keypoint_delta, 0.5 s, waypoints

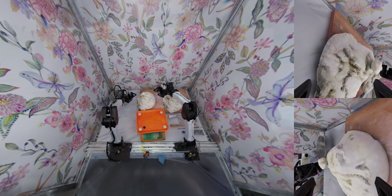R 112 718 666, -76 50 41, 57 82 4, 92. L -165 754 626, 59 52 62, 60 -80 10, 92. Camera 893, 0 78 63, 100 0 0

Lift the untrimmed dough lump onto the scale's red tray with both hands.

R490558508503498511513502513 L526519533509493493507503495
